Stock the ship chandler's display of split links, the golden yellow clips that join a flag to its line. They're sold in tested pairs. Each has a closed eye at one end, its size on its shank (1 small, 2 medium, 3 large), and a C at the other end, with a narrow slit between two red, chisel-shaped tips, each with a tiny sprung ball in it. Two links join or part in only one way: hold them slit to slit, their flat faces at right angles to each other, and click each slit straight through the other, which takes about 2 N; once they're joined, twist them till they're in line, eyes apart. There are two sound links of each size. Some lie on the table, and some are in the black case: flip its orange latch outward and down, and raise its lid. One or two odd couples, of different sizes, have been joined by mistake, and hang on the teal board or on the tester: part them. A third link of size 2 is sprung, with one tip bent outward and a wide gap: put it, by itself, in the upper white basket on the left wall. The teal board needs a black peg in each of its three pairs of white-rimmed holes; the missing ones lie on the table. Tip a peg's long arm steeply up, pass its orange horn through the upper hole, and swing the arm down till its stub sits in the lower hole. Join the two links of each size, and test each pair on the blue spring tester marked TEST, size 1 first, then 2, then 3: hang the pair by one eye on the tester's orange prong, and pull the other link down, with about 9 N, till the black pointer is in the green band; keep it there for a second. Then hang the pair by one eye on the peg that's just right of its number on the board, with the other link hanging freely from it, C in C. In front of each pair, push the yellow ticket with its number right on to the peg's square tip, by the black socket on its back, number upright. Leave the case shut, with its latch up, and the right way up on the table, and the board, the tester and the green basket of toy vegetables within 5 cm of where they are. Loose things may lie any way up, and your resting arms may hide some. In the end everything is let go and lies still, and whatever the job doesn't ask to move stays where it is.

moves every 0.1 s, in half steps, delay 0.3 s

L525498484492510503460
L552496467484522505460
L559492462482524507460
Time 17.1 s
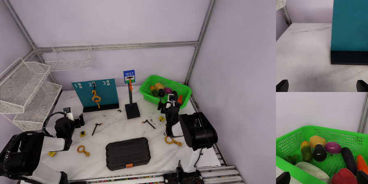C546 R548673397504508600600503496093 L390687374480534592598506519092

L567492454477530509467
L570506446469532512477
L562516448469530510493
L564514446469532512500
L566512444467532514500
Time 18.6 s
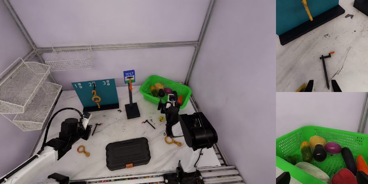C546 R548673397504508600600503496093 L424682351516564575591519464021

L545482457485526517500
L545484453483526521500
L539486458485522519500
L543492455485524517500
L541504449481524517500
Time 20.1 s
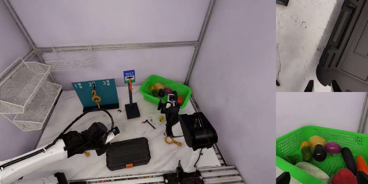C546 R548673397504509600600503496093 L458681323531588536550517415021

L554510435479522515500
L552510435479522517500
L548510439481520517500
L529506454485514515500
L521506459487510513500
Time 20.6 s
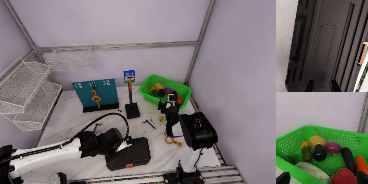C546 R548673397504509600600503496093 L470683313529593522536511407021

L516504465489508513500
L518504465489510513500
L514504467489508513500
L508504472491506511500
L504502476491506511500
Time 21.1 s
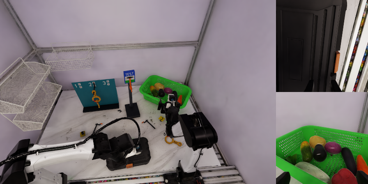C546 R548673397504509600600503496093 L480685304524596511523505403021

L503502478491504509500
L503502478491504509500
L503502478493506510500
L501502478493506510500
L497500484493504510500
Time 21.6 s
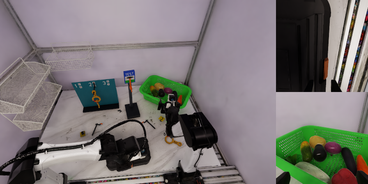C546 R548673397504509600600503496093 L484686301521597507518503402021

L493500488495502510500
L491500489495500508500
L489500489495500508500
L489500491495500508500
L489500491495500508500
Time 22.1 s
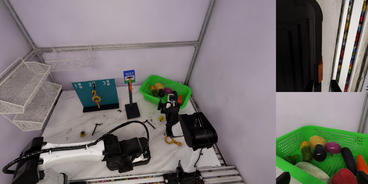C546 R548673397504509600600503496093 L485686299520598504516501401021

L493500491498500506500
L494500494
L496500496
hold
hold
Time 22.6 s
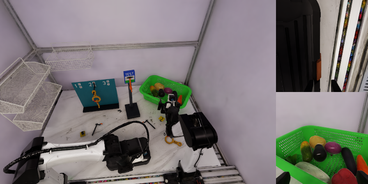C546 R548673397504509600600503496093 L484686298517598503516500401021

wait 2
L499516508
L499530514502498500500
L499542514
L495548510
L495546510
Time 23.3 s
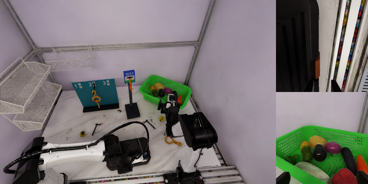C546 R548673397504509600600503496093 L484686298517599503516500401021

L497538512
L497528512
L495520512
L496516498
L497518484
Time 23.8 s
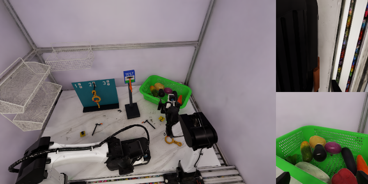C546 R548673397504509600600503496093 L485693298516599503516500401021

L498526470
L498530462
L498536462
L498542464
L495536478
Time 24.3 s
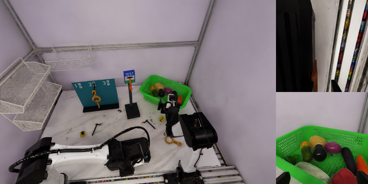C546 R548673397504509600600503496093 L486694296517598503516500401021

L495526490
L494484502
L492448503
L492436505504490502500
L494434506508480505500
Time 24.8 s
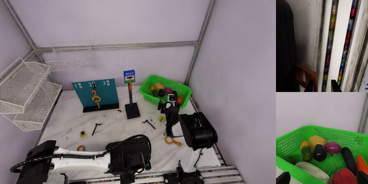C546 R548673397504509600600503496093 L487698290517599502516500401021

L488458507511466509500
L481480509513456513500
L479496513517448515500
L481504517519444515500
L483508519521444513500
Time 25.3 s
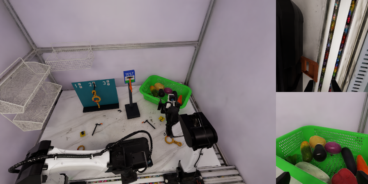C546 R548673397504509600600503496093 L488690289516599504523501403020

L483504519523442512500
L485502521528442508500
L485502521530444506500
L482502523532444504500
L482502525532444504500
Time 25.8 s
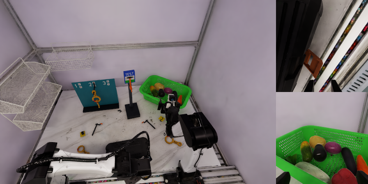C546 R548673397504509600600503496093 L488690289505598517553511416020

L482500525534444500500
L482500525536446498500
L480498525538448496500
L482498527540448497500
L482496527541450493500
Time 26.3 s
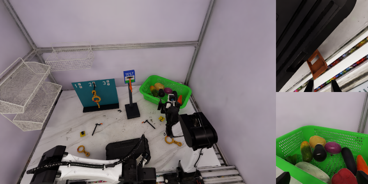C546 R548673397504509600600503496093 L488691290497595530577521440020

L480496527543452491500
L478494527543454489500
L480494527545454487500
L482494529545456485500
L482492529547458483500
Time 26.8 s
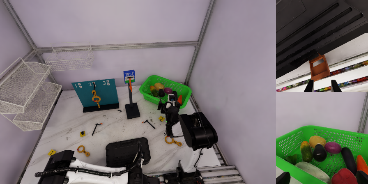C546 R548673397504509600600503496093 L489692291492589545592524469020

L480490529547462479500
L480488527547464479500
L480488527548468475500
L478492529550470477500
L476492527539480487500
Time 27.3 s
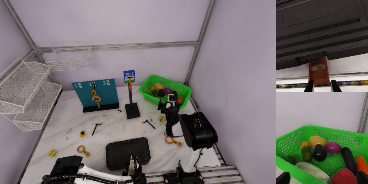C546 R548673397504509600600503496093 L489694292489580559599514499020

L474494524530488498500
L472492524522494505500
L473492520517498511500
L471494518515502513500
L471494518513502515500
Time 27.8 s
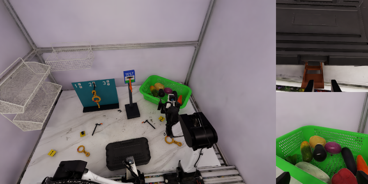C546 R548673397504509600600503496093 L490694294491571570599496516020

L475496514511504515500
L485494509507502511500
L492498505504502506500
L496500502
hold
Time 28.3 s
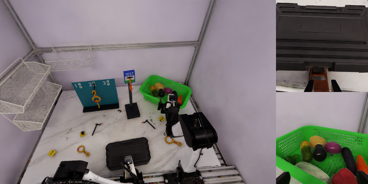C546 R548673397504509600600503496093 L488693296489566574599498517020

hold
hold
L497510508
L497516514502498500500
L499516512
L505516512
